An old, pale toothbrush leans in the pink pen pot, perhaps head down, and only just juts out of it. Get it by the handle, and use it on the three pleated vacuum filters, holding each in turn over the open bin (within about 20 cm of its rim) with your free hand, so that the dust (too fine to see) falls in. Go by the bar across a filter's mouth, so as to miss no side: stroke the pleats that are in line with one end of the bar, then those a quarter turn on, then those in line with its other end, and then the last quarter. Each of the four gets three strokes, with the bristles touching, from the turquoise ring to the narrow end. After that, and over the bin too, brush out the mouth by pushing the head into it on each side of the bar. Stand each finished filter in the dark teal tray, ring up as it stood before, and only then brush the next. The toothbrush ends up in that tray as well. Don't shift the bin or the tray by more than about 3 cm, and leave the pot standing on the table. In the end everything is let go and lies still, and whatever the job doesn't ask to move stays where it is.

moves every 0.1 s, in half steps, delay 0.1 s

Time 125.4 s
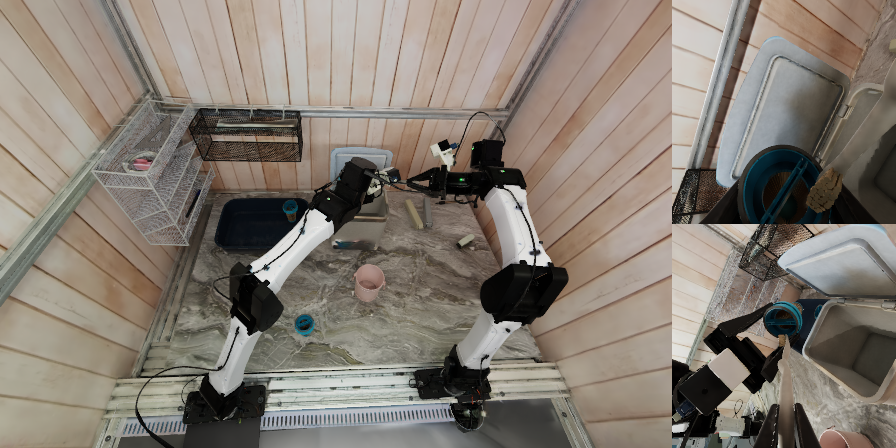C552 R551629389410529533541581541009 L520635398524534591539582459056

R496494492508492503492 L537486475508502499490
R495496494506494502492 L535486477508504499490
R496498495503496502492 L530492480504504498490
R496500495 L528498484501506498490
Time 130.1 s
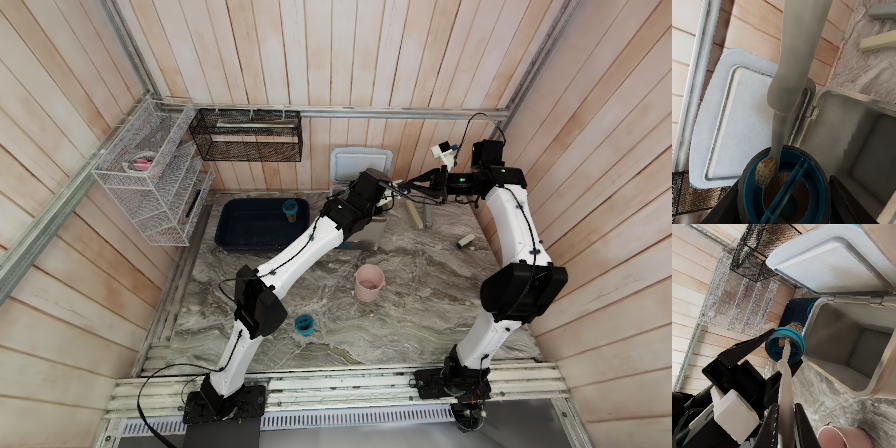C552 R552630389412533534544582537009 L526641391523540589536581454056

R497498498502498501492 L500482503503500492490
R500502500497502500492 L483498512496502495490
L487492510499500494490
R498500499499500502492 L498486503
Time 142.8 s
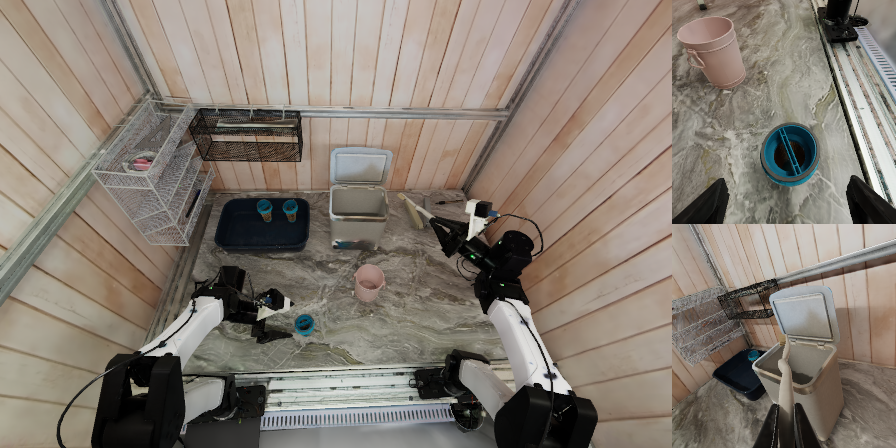C552 R566636365436499577572532561009 L472689312588547504504500400083

L501492498
hold
hold
hold
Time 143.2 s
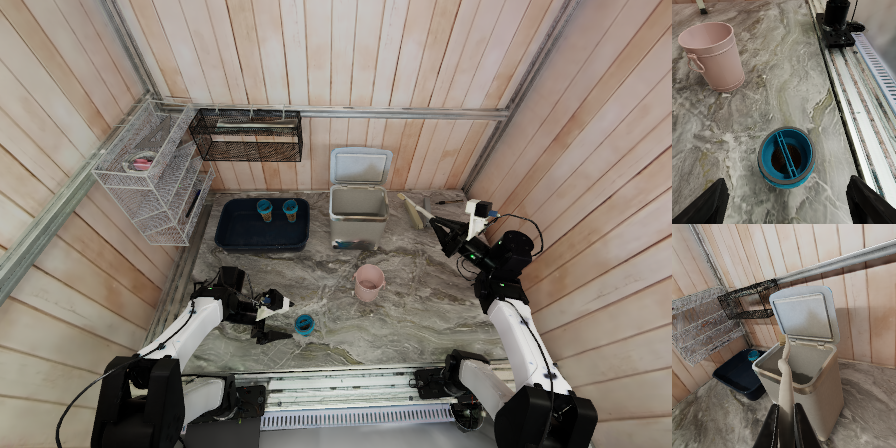C552 R566636365436499577572532561009 L472688311589545504504500400083

hold
hold
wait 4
L515510519506494499500
L532520534511490499500
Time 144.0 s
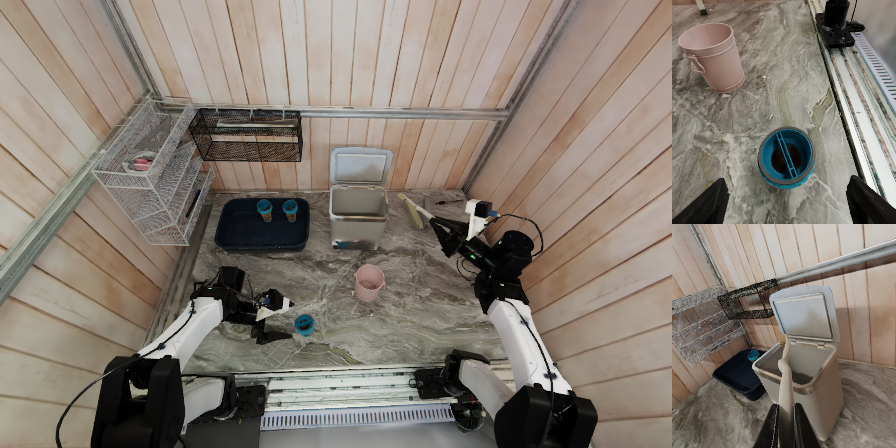C552 R566636365436499577572532561009 L472688311589545504504501400083

L541538526506492499500
L543552516497494500500
L537554511495494504500
L534554508496494505500
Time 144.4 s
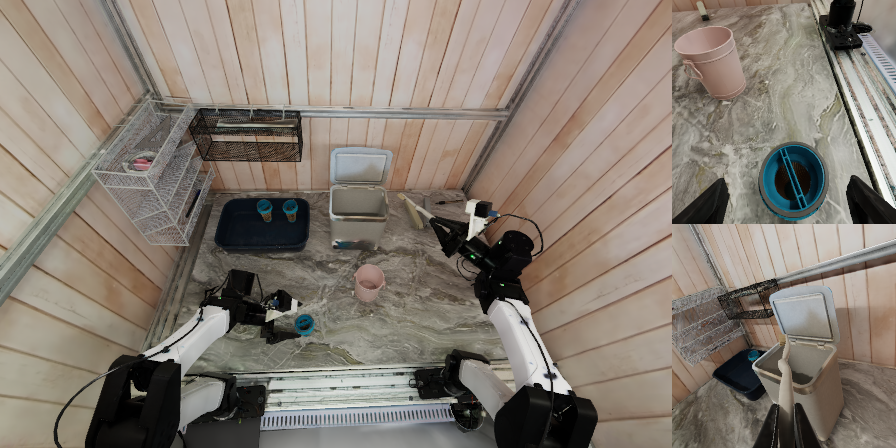C552 R566636365436499577572532561009 L478692312590543505504502400083

L519536502498496506500
L504520498498498506500
L497512500
L497514500498498506500
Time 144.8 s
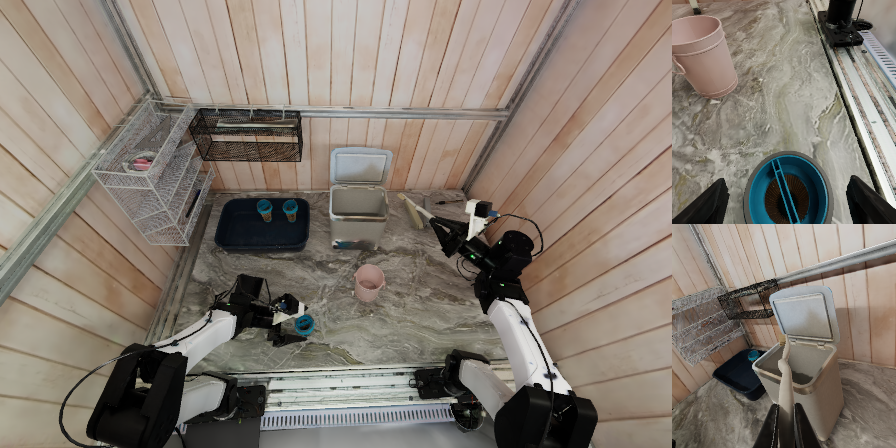C552 R566636365436499577572532561009 L481696311590543503504500400083

L498512499
L499512502
L499512502
L499512502
L499512502
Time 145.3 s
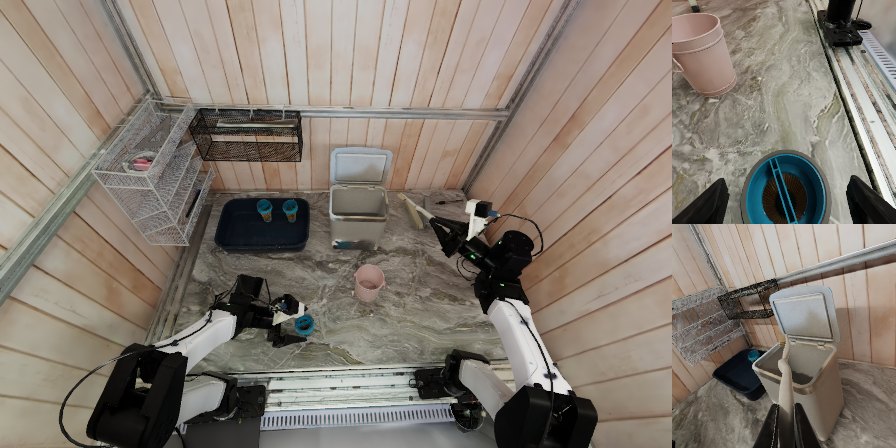C552 R566636365436499577572532561009 L481696311590544503504499400083

L499510502
L500508500
L500506500
hold
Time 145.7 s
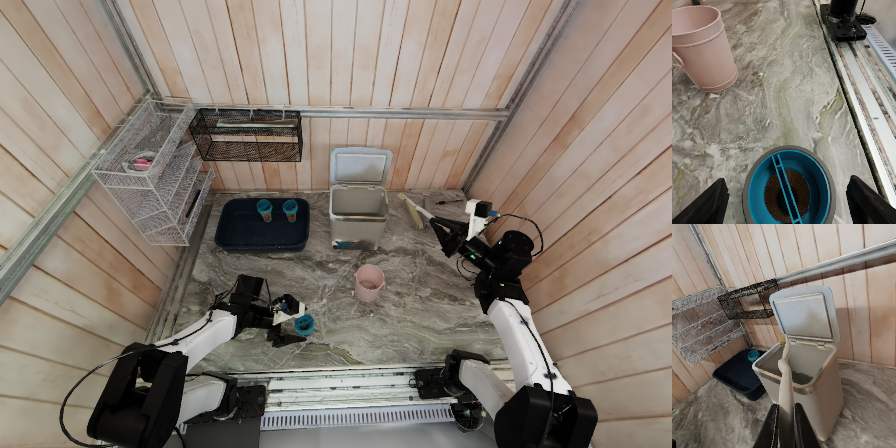C552 R566636365436499577572532561009 L481697312589545504505500400083

hold
hold
hold
L501500496
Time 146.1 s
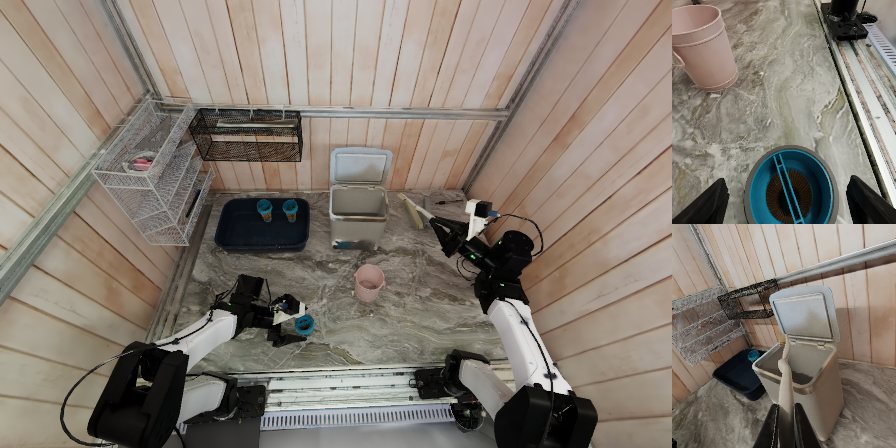C552 R566636365436499577572532561009 L481697312589546504505500400083

hold
hold
hold
hold
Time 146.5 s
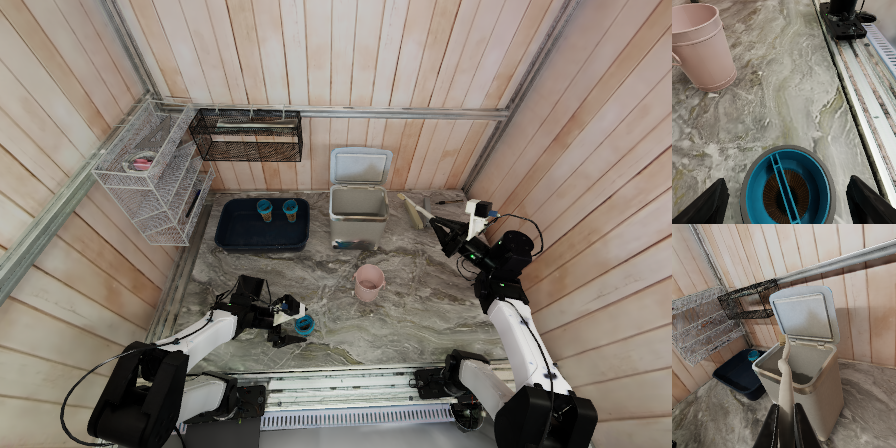C552 R566636365436499577572532561009 L481697311589546504504500400083

L500498500498500499460
L500498500498500499460
L500498500498500499460
L500498500500500500460
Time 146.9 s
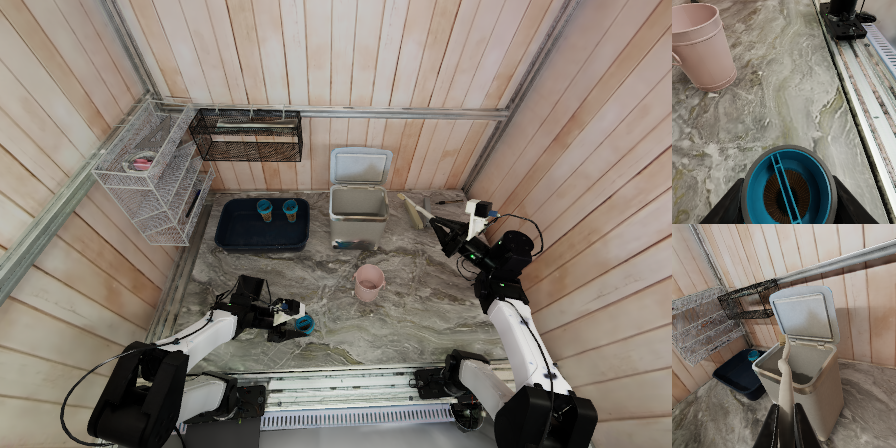C552 R566636365436499577572532561009 L481697311589546504504500400056

L500498500500500500460
L500498500500500500460
L501460508507500498490
L505420516514500495490
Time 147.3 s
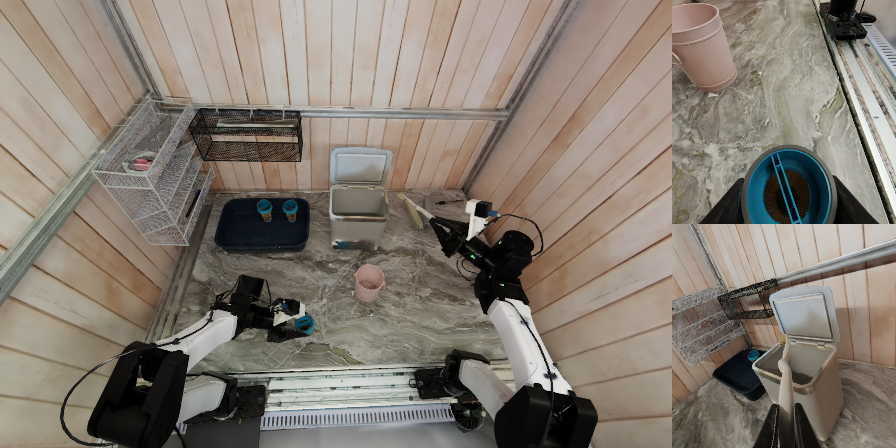C552 R566636365436499577572532561009 L481697311589546504504499400056

L506392528471474505490
L507384533423450514490
L519392567392424513490
L524404599381406507490
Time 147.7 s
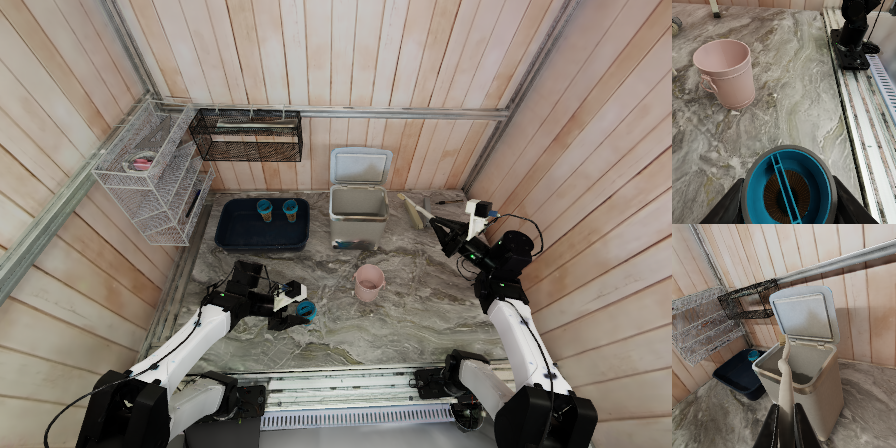C552 R566636365436499577572532561009 L483679317588547509516488402056

R488496486513500490492 L533402621388402498490
R475490473525498477492 L536392631400402486490
R476486472557510443492 L539382636412404473490
R483492479578524411492 L541380640420406464490
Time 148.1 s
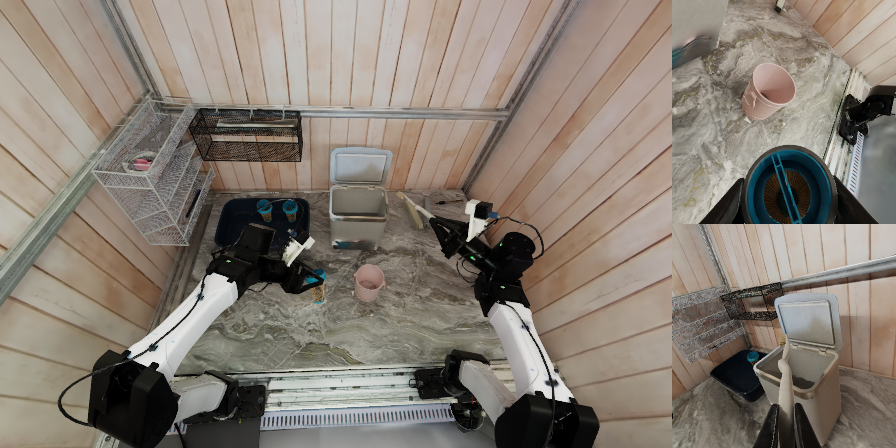C552 R564632362435495576574521565009 L491661333583552520551444435056

R484494488595536396492 L541394647422406458490
R482490491605542389492 L541402653424406454490
R477492497602542394492 L542414658428408450490
R478486503601542401492 L544420663431408445490
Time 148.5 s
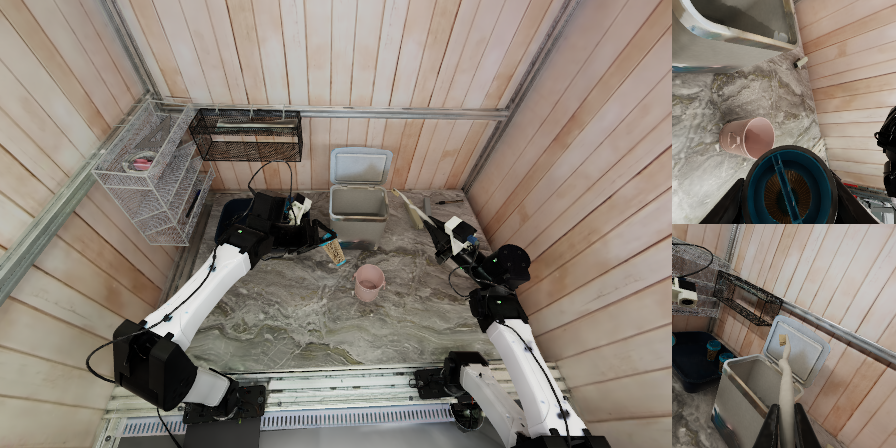C552 R558626356437487577575463555009 L498647351580550533557420482056

R472494516596542407492 L547434669436412436490
R466500524594542411492 L550444675440416431490
R462502529596544415492 L549458669445424427490
R462504534596548417492 L551462660452432425490
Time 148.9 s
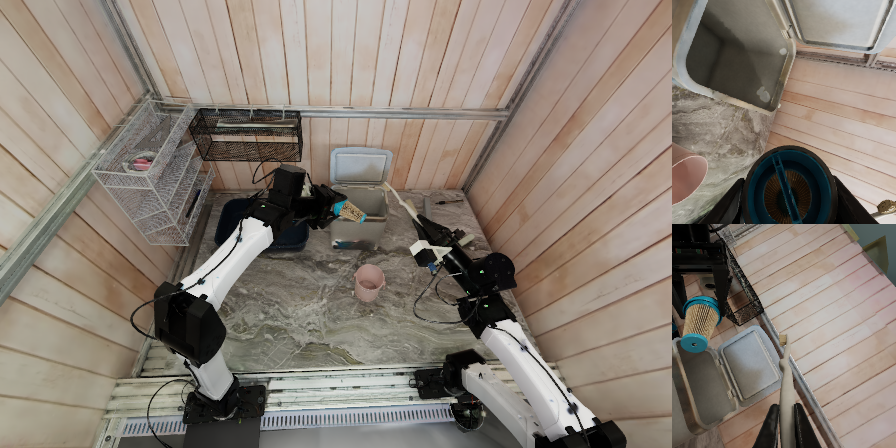C552 R548622354439475575546412508009 L507639378574544550527412539056

R462502534598552421492 L541468627468448440490
R461496531599556427492 L533470598481464455490
R458490536593552438492 L512468560500480477490
R454488543585548449492 L497466533512492491490
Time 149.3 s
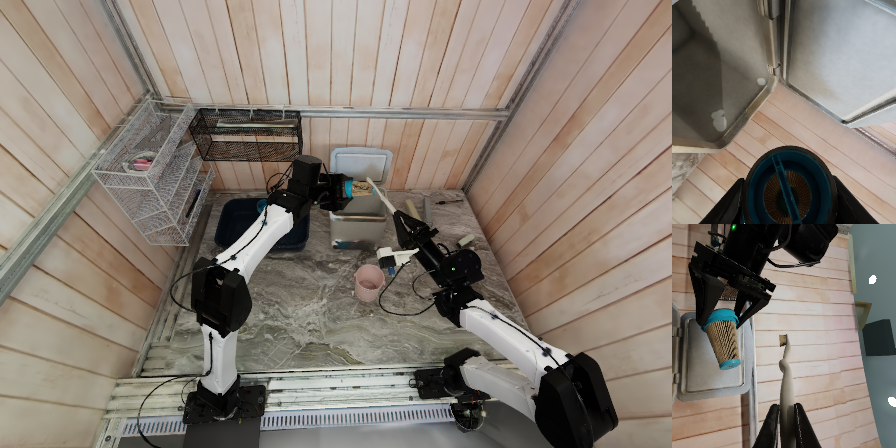C552 R537627361440468573506407464009 L514640395572539558494420560056

R467510560549528469492 L493468520516496499490
R481520571519510489492 L494468518516496499490
R497514546502504501492 L498468516516496499490
R500514520496500502492 L498468516516496499490
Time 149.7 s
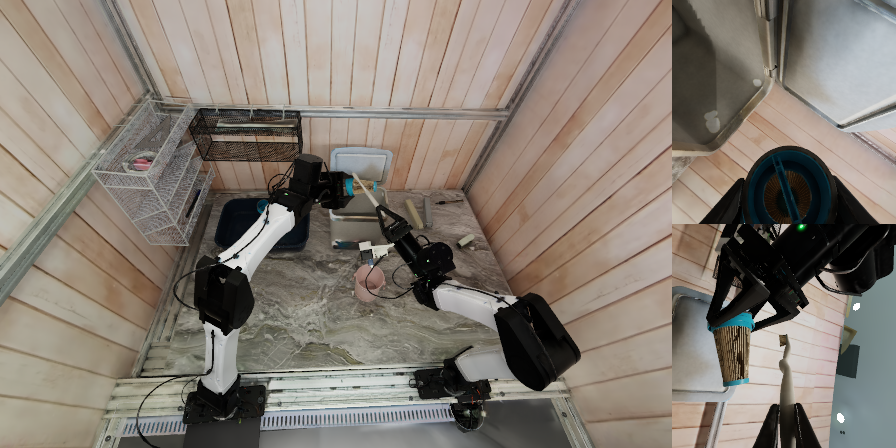C552 R529634372441466573484416448009 L514640396571538559492421561056

R498510499 L495468516516496499490
R498506499 L495468516516496499490
R498506499 L496470515514498498490
R500506497 L499476512511498499490
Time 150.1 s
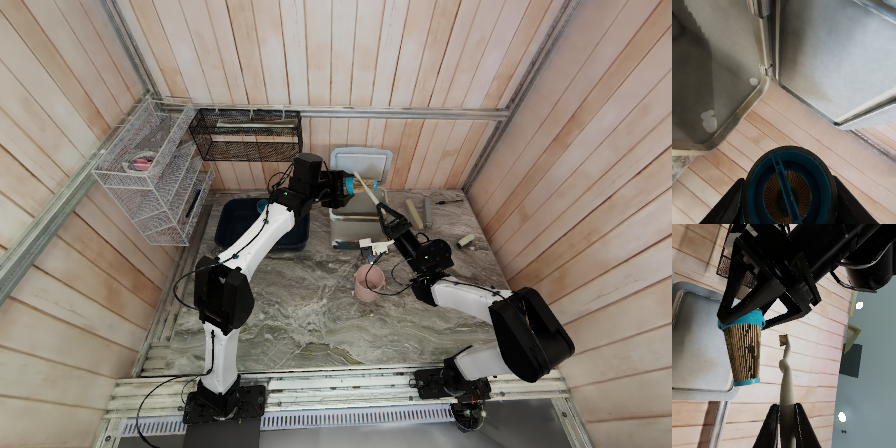C552 R530634373442466574484416449009 L514639396572537559492420560056

R500506497 L498488509508498499490
R498506499 L498498506
R498506499 L499504504
R500506497 L499508502
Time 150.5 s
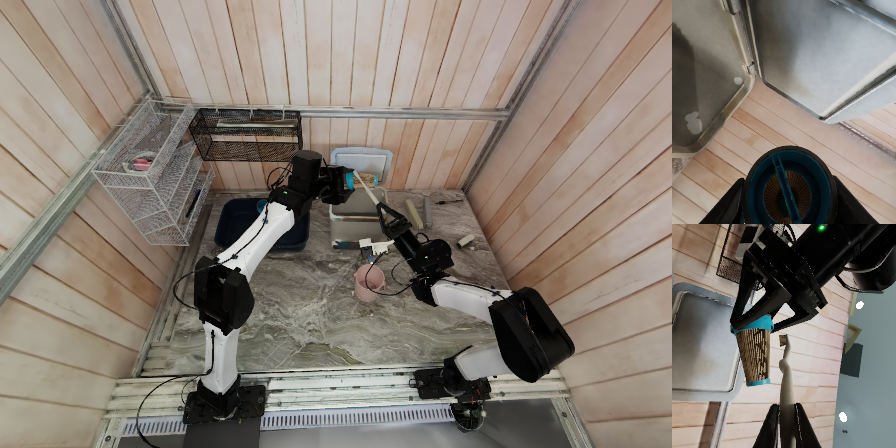C552 R530634373442466574484416449009 L514635397571533562491417555056

R500506497 L500510500
R498508499 L500510500
R500508500 L500510500
R500508500 L500510500
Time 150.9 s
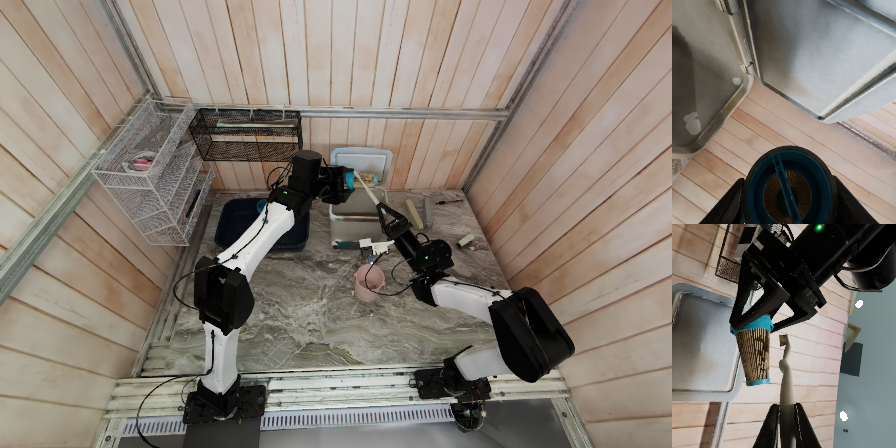C552 R530634373442466574485415449009 L514635398571533562491417554056

R500506500 L500510500
R499506502 L500510500
L500510500
L500510500
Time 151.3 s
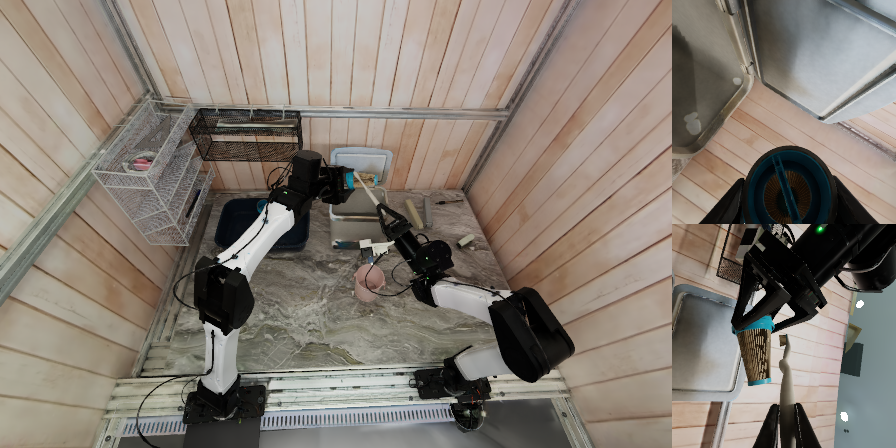C552 R530635373442466574485415449009 L514635398571533562491417554056

L500508500
hold
hold
hold
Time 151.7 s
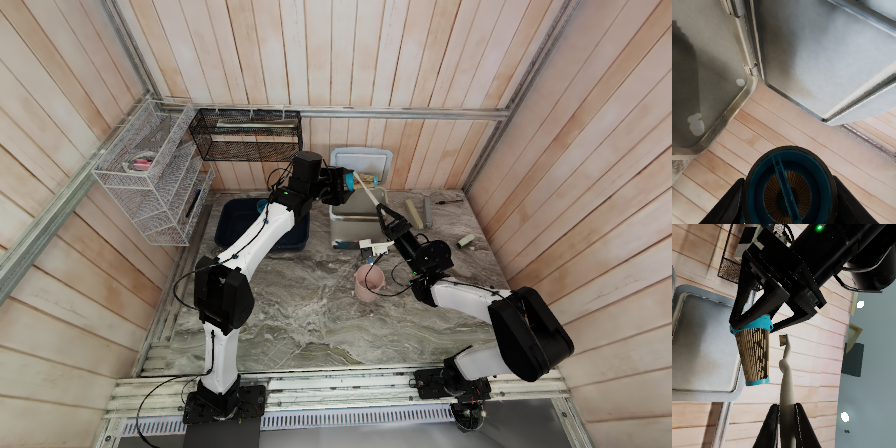C552 R530635373442466574485415449009 L514636397571533562491417555056

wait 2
R501524508497504485492 L495504496486500492490
R503550520492508471492 L493506492473502482490
R509536517497510478492 L484504498481502485490
R516510512500508490492 L480500503492504494490
R523498513501510498492 L472496506501506498490
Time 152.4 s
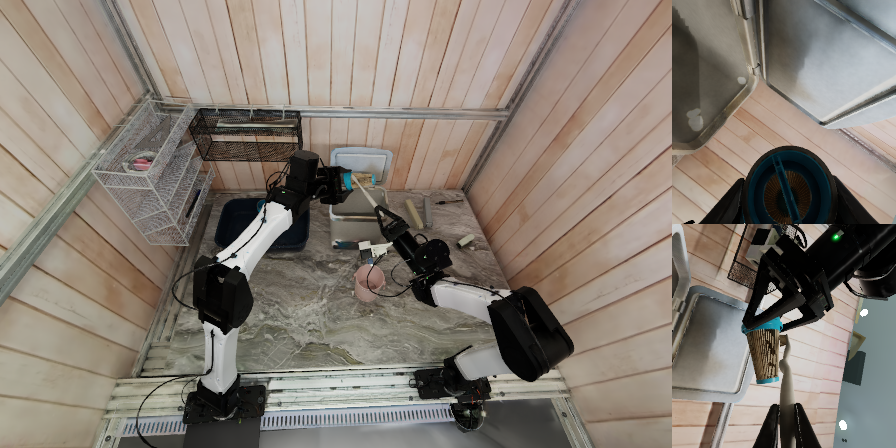C552 R529638374440470575479416450009 L512637398572533561487421559056

R529494515503510500492 L467490510506506499490
R529492512504510501492 L464488510507506500490
R527490511504510501492 L466488512509504502490
R508482496509502502492 L483486509512500504490
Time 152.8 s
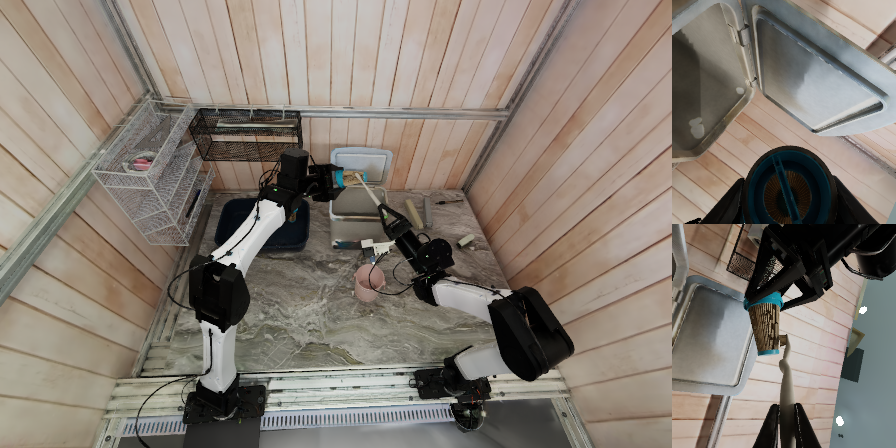C552 R532637375442469575478417449009 L506637401572533561487420559056

R495470484514496505492 L498484506515498507490
R487474480511492506492 L518496496508496509490
R485480481508490506492 L527506491503494510490
R481500488499492502492 L544508478496496505490
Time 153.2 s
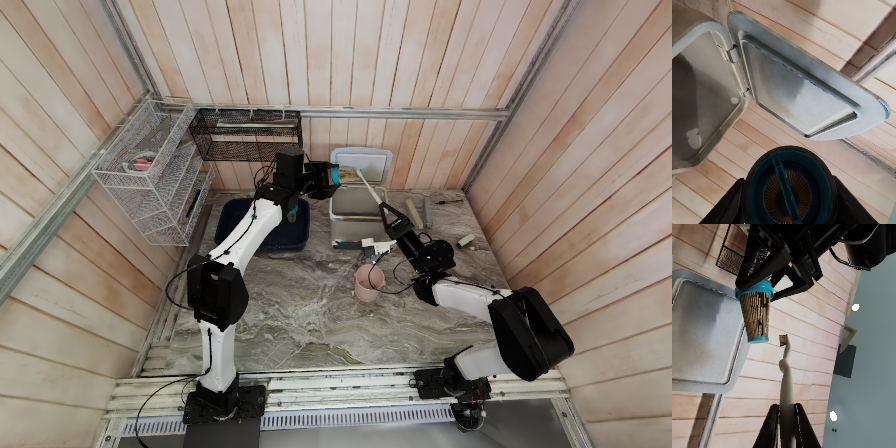C552 R531634373442464573480419445009 L504636403569532564487417555056

R482516497491496498492 L556508470492500501490
R488530506488500493492 L554502466491506495490
R493540515484506488492 L550494465489510489490
R509544525483510489492 L519500479485508491490
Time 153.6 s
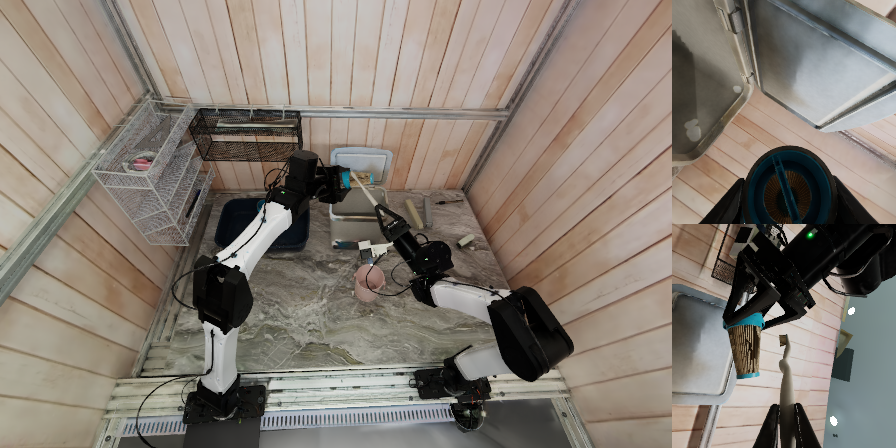C552 R528635372439465572482418445009 L512636399570533563488418556056

R520544530483512489492 L494508488482504491490
R523522523492512494492 L484504498489504494490
R522504514500510497492 L480500500496504499490
R526496512503510500492 L470496507502506501490
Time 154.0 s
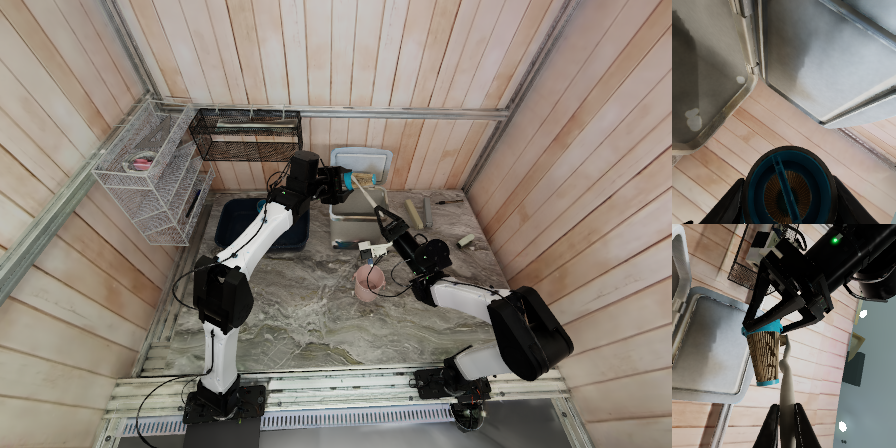C552 R529638374440470574479416449009 L512636398572533561487420559056

R532492514504512501492 L463492509504506501490
R530490513504512501492 L464490510506506502490
R525490509504510501492 L468490508506504502490
R508482496509502502492 L485490506509500505490
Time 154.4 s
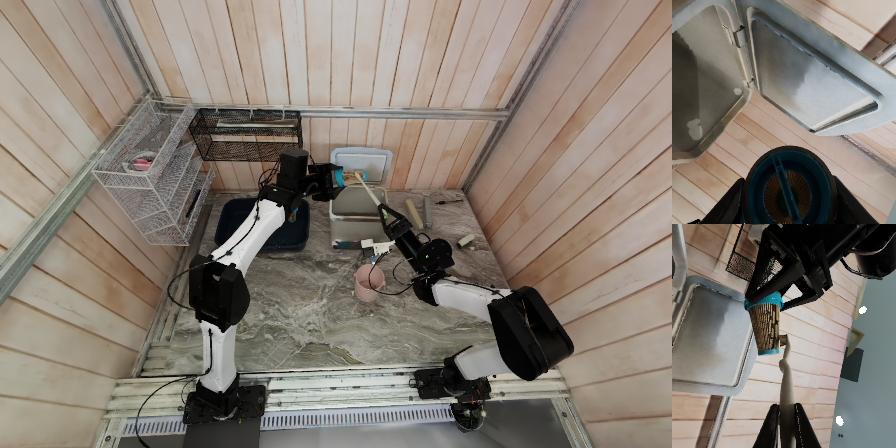C552 R531637375442469575478417449009 L507636401572532562487420558056

R497470485514498505492 L499488504512498507490
R490472480511494506492 L516496495508496509490
R487480480506492505492 L526506489503494510490
R484500488499492502492 L543506480496496505490
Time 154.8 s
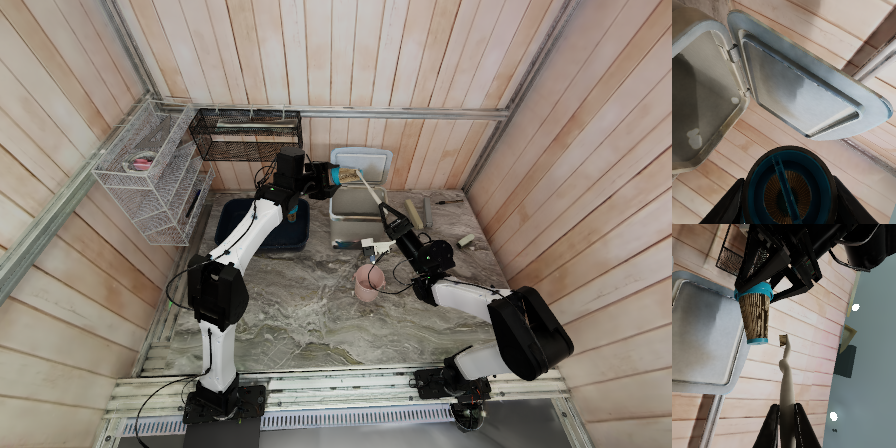C552 R531634373442465573480419445009 L504636403569532564487417555056

R484514495492494497492 L556506470492500501490
R488526503489500494492 L554498466489506494490
R491536511486504489492 L550492465489510489490
R507540520484508488492 L519498479486508489490
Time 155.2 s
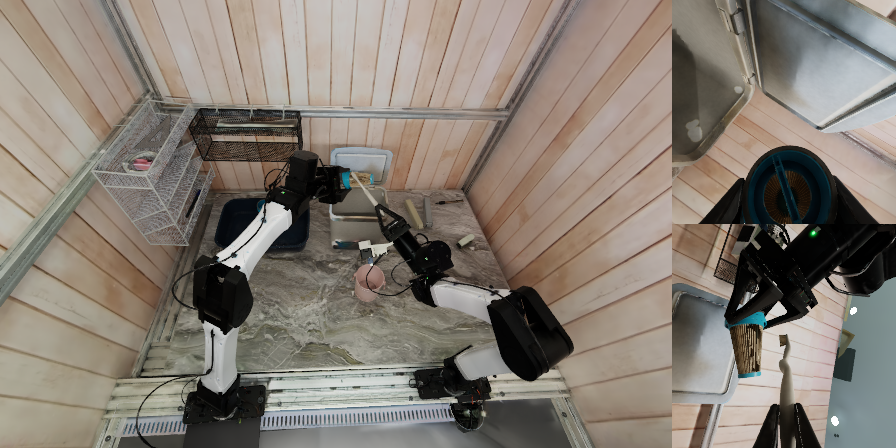C552 R529635372440466572482418446009 L512637399570533563489418556056

R521542529483512489492 L496504489482504491490
R526520522492512494492 L485500496489504494490
R525500514501510498492 L480496500497504498490
R527494514503512500492 L471490505503506500490
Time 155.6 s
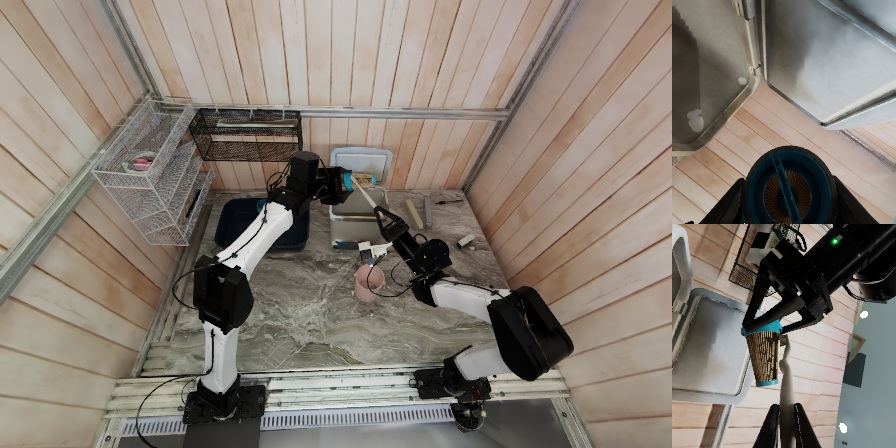C552 R529638374440471574479416450009 L512637398572533561487421559056

R530490513504512501492 L464488510506506499490
R530488513506512502492 L464486510507506500490
R527488511506510502492 L467486510507504500490
R511478496510504503492 L485486506512502504490
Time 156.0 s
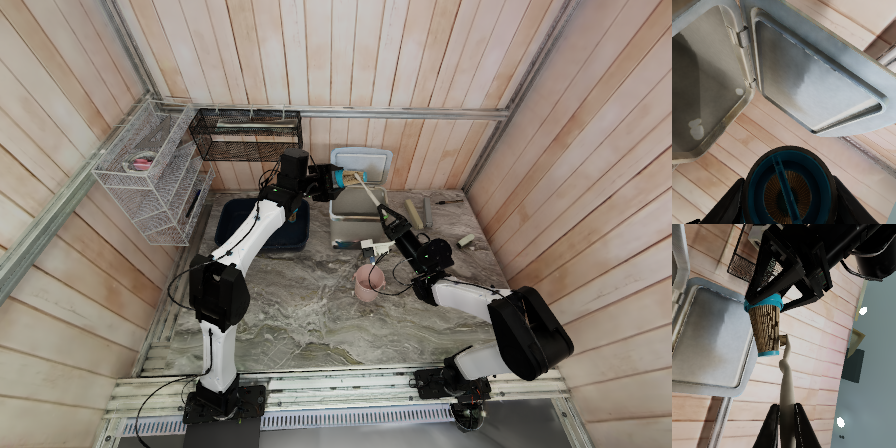C552 R531637375442469575478417449009 L506637401572533562486420558056

R496470482514498505492 L499484504515500507490
R495472484511494509492 L510488500514500511490
R498476486504494511492 L511494499513498513490
R511494496477492533492 L515486494532504527490
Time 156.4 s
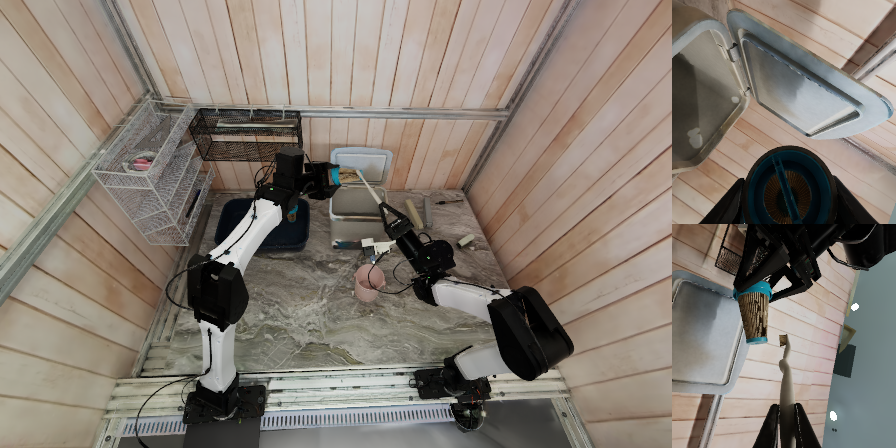C552 R532634373442464573481419445009 L504636403570532564488417554056

R520508503453490555492 L521474489551510542490
R530510503435488581492 L527466488571514559490
R536504502427486598492 L529456489583514569490
R538500504428486611492 L530442488593514576490
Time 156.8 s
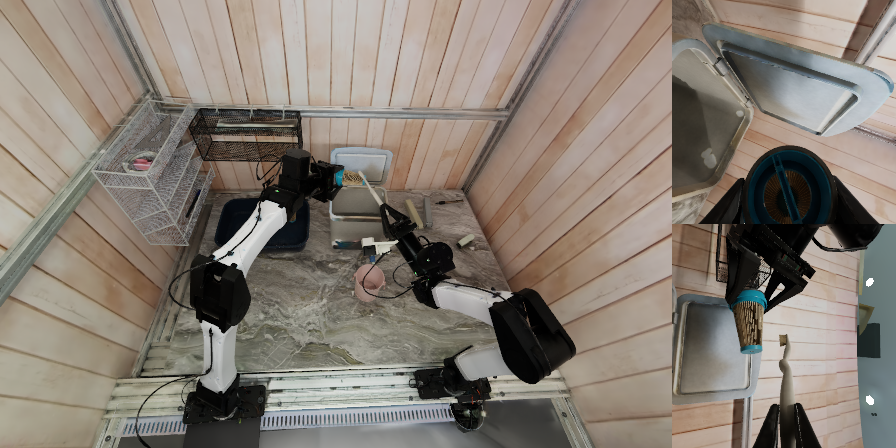C552 R533635373447465577506408462009 L507637402567532567508407536056

R537502508428486616492 L531430486598514580490
R527508521435486611492 L531428486593512576490
R517508531440488605492 L530430488586512571490
R508502532451492586492 L527432485572508558490
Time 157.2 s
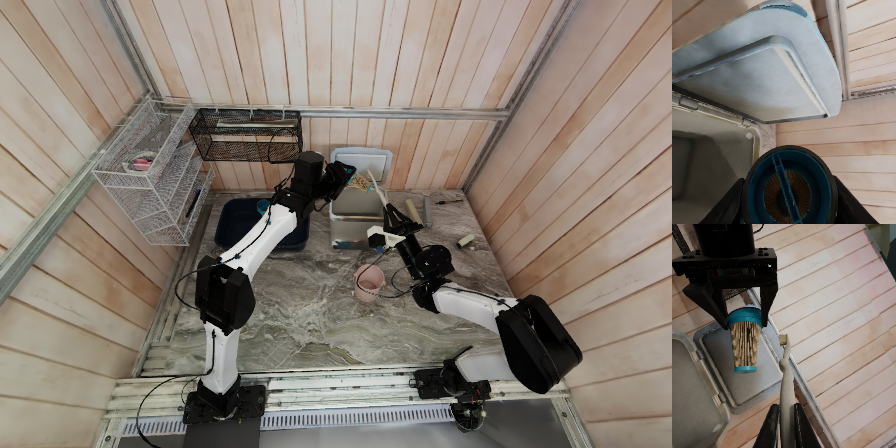C552 R537635374458466584556417494009 L514636401562528573545411496056

R501494531461494571492 L524434485559508545490
R505486519481498538492 L513446487533504523490
R510484507497502513492 L502460491514502505490
R508488503 L496460492507500498490
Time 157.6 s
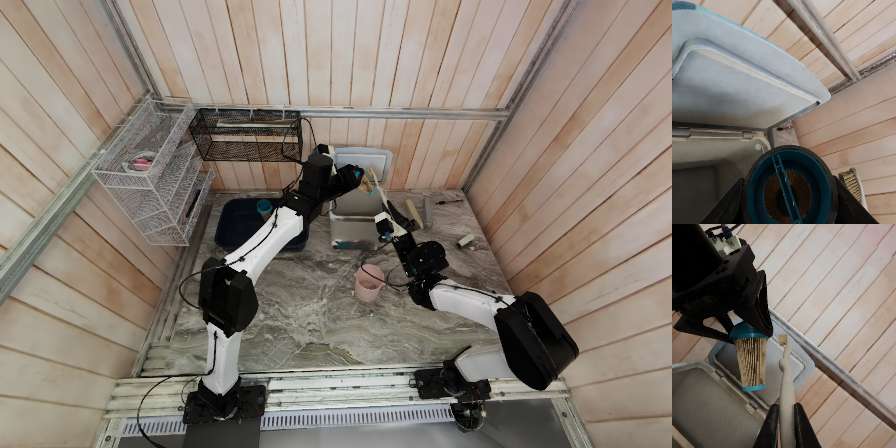C552 R537635377465469588578438509009 L517635399561526575561425476056

R508488503 L496462492505500496490
R508488503 L500462490505500496490
R508488503 L500462490505500496490
R508488503 L500462490505500496490
R508488503 L500462490505500496490
R506488502 L499462492505500496490
R504488501 L496466492505500496490
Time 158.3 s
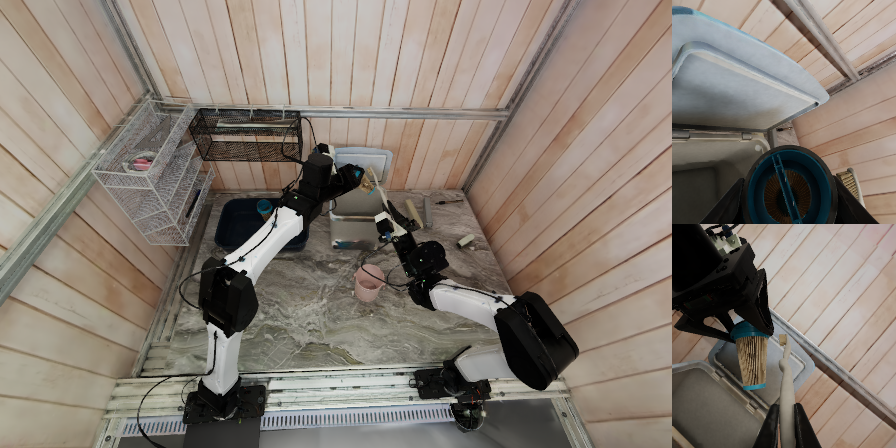C552 R537635377465469588578438509009 L517634399560525576562425475056

R503488502 L496474492
R503488502 L496482492
R503492500 L498484493
R503496500 L498488496
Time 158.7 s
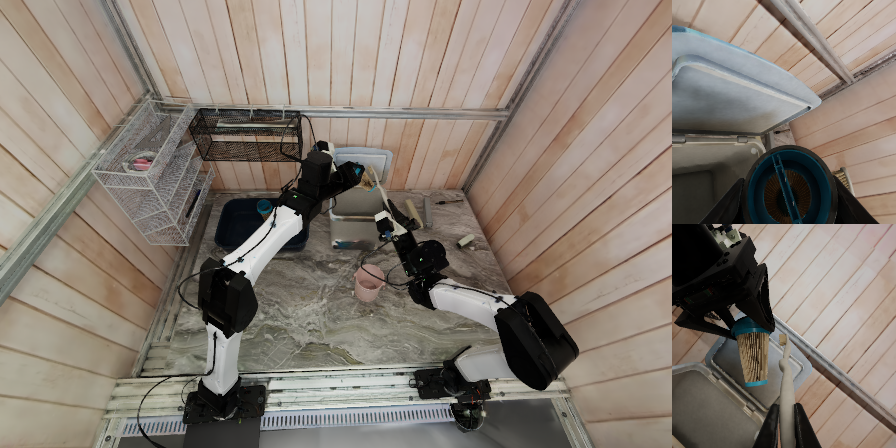C552 R537633377465468588578438508009 L517631399561523576561425474056

L500494497
hold
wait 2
R484512495497494490492 L515494494499498494490
R466526492495488484492 L527488488500494490490
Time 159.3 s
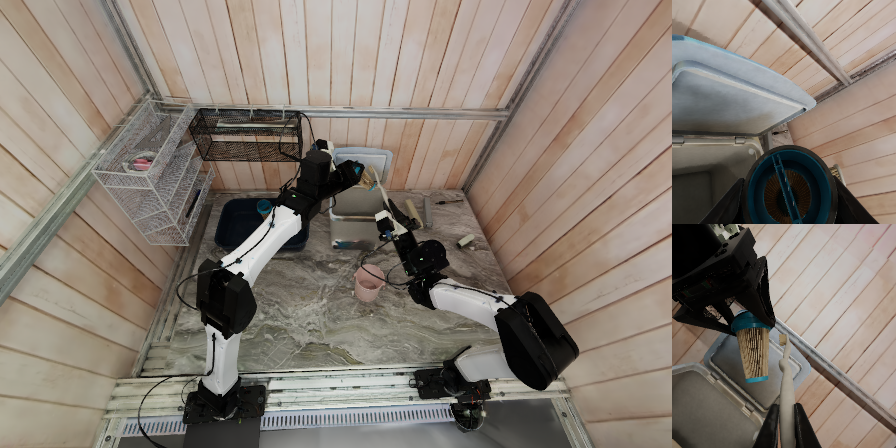C552 R537633377466468588578438508009 L517630399561523576560425474056

R478526499493494482492 L514482495500498487490
R497524508495500484492 L495478506503502487490
R500526510495502484492 L473470519503502482490
R499534512493500480492 L462462524506504479490
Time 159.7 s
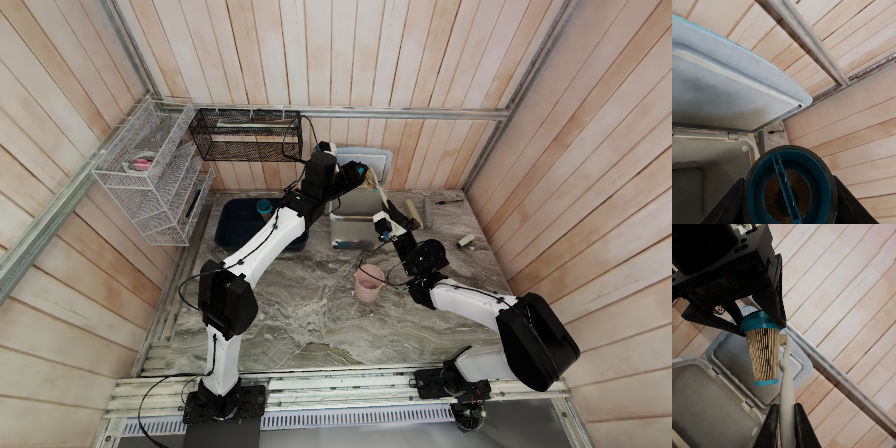C552 R537635378465470589574434507009 L519630398560522577558422477056

R500530510493500482492 L462464524506502482490
R500524507495500486492 L467470520507502488490
R506504505501502498492 L479488511507506498490
R515488504504506508492 L485500503505508506490
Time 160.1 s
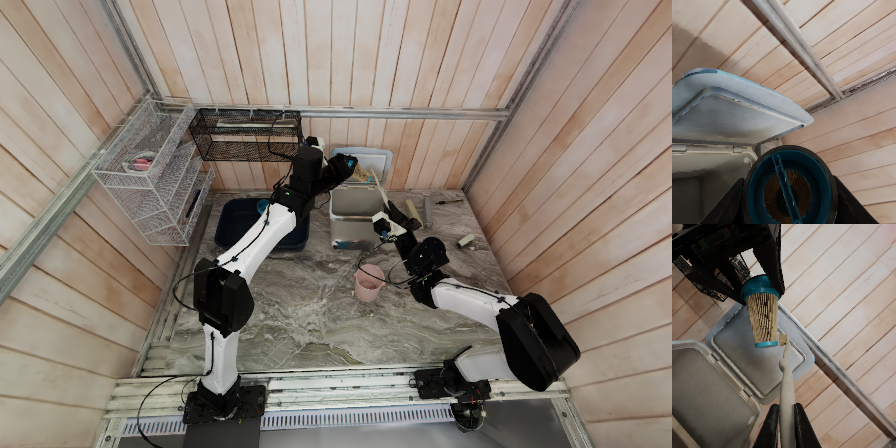C552 R538637379465474590570429507009 L512627402560518578553418478056

R508480496506502515492 L504508495506508515490
R499474489507498520492 L521516486507508520490
R491474485507494523492 L534522478506506522490
R487478485505492524492 L538524476504502521490
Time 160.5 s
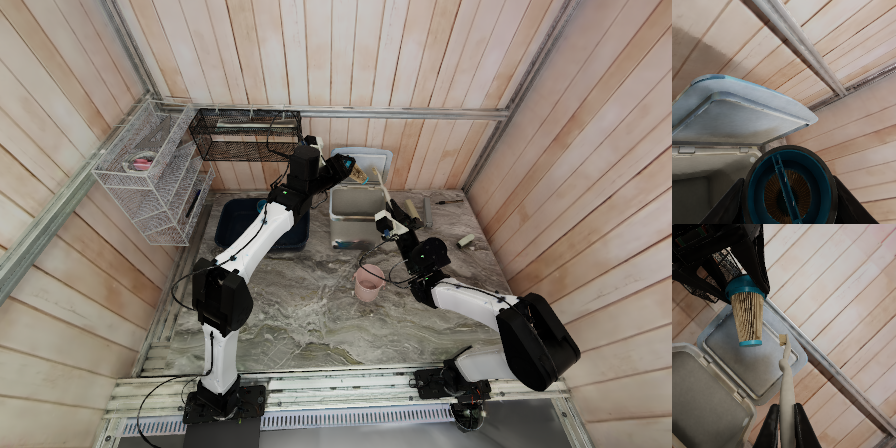C552 R540636379467472590572431505009 L511628402561520577556421476056

R474492485500488513492 L544518476502500514490
R467508487496484505492 L537512481500496507490
R466516489495486496492 L526500489501494498490
R466522492495486491492 L519488495502494491490
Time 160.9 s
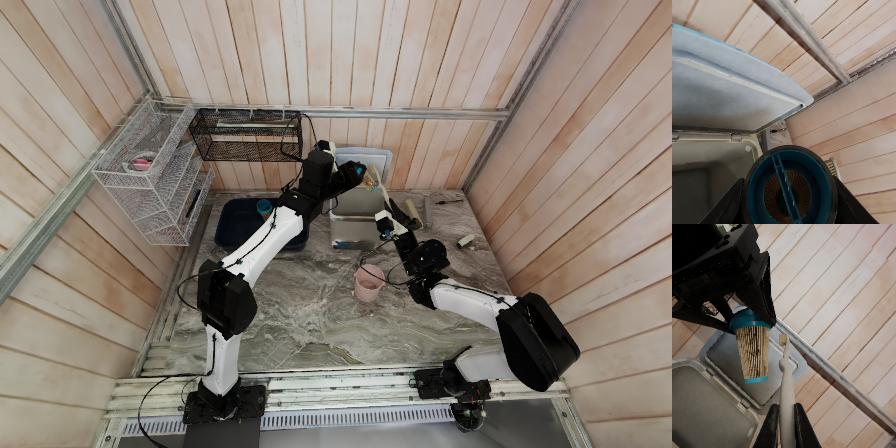C552 R538633378467468589576436506009 L519630397561523576560424475056

R480524500494492488492 L497482508501498488490
R498524509494498488492 L478478519503500487490
R500528513495500484492 L466470524505504484490
R499534512493500480492 L460462530506504479490
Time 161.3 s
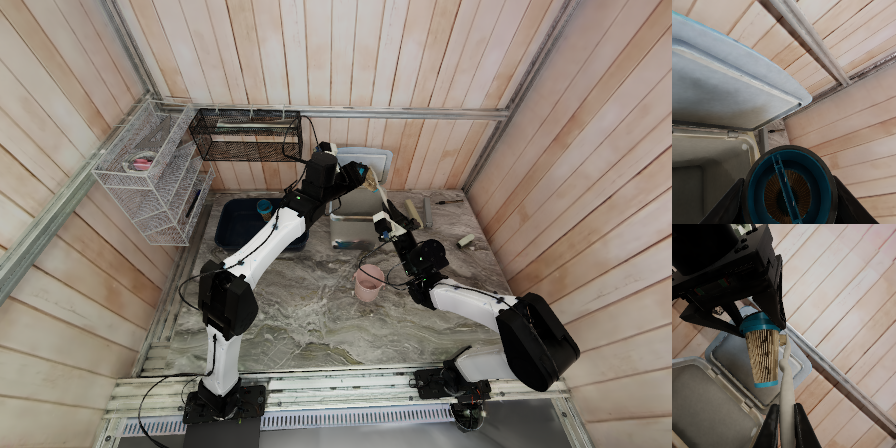C552 R537634378465470589574434507009 L519630397560523577558422477056

R497530510493500482492 L462466526508502483490
R497524508494500488492 L470470520508504486490
R506506505498502499492 L483486509507506498490
R515490504504506508492 L486500505506508505490
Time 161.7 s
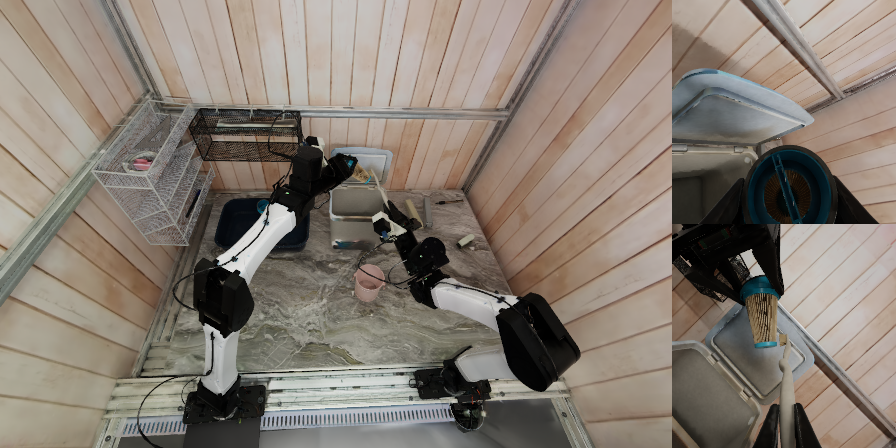C552 R538637379465474590570429507009 L512627402560518578554419478056

R508480496506502515492 L504510495506508515490
R499474489507498520492 L521518486507508520490
R491474485506494522492 L533524480504504521490
R488478486506492522492 L538526476503502522490
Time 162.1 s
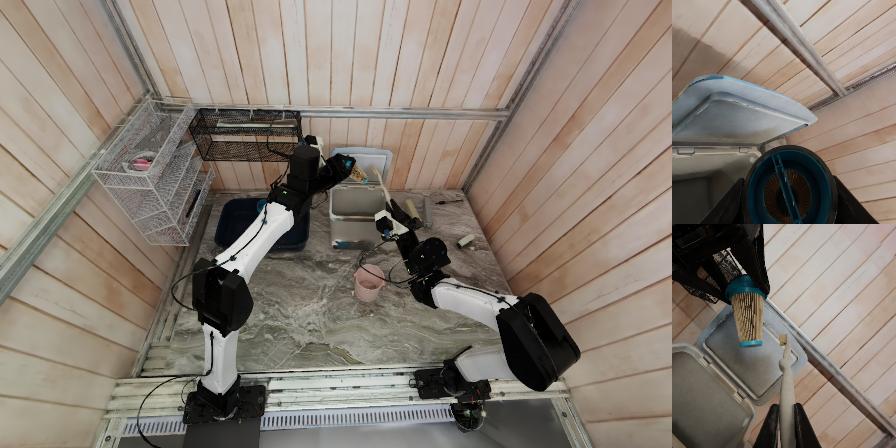C552 R540635379468471590573432504009 L511628402561520577557421476056

R475492486500488513492 L541518476502498514490
R467506487496484505492 L537512481500496507490
R466516489495484496492 L526498489501496498490
R465520490495486491492 L519488495502496491490
